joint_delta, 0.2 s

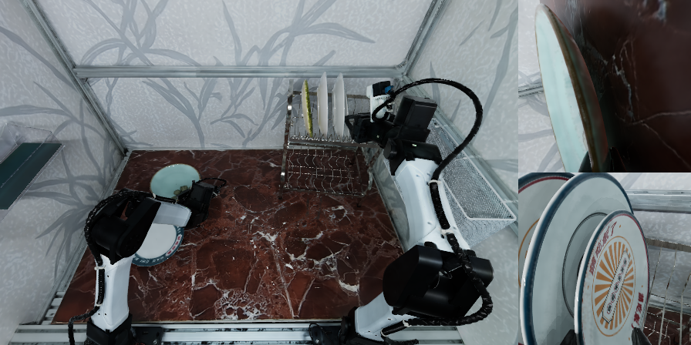R joints -13 95 95 -21 -31 -6, 499 -335 379, 90 31 -30, 30 -95 -7, 40. L joints -23 126 63 16 -50 52, 475 233 15, 71 51 -49, -41 -27 -87, 7. Camera -49 -59 799, 64 0 -77, 0 -100 0

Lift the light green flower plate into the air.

R483422437467486491501 L500479504495489505493
